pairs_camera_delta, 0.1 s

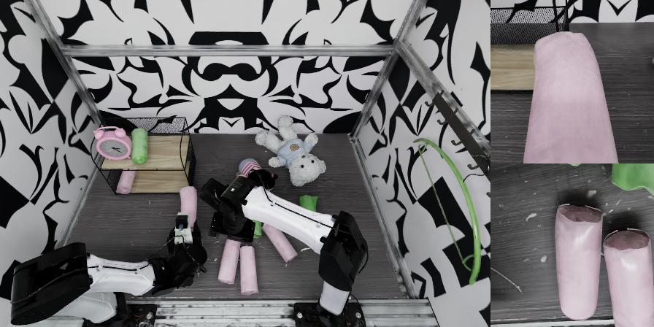R -42 220 793, -11 61 78, 98 20 -2, 71. L -185 193 858, -7 -62 78, 100 -1 8, 40. Camera 899, 2 -62 -79

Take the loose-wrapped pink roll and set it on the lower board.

R: position x=-9 y=+27 z=-2 rotation rx=-0.5 ry=+3.6 rz=-3.1 grip=-1 | L: position x=-51 y=+5 z=+11 rotation rx=-0.5 ry=-4.0 rz=-6.7 grip=-40
